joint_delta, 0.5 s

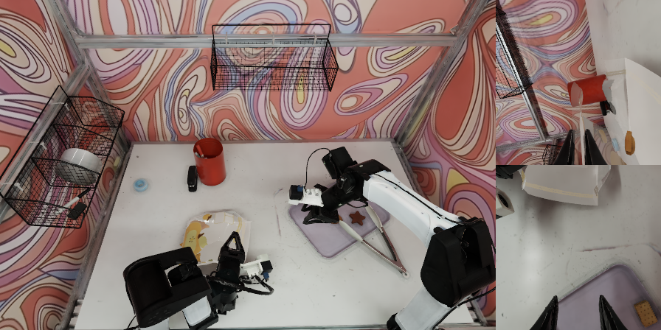R joints 21 98 79 -58 -28 -63, 307 -99 151, 2 52 -85, 100 -4 -1, 40. L joints -60 103 9 86 -53 96, 263 109 117, 99 -13 -8, -5 21 -98, 11. Camera -109 71 890, 64 0 -77, -1 -100 -1

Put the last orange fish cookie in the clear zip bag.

R500500500500500500499 L506540510511497495489
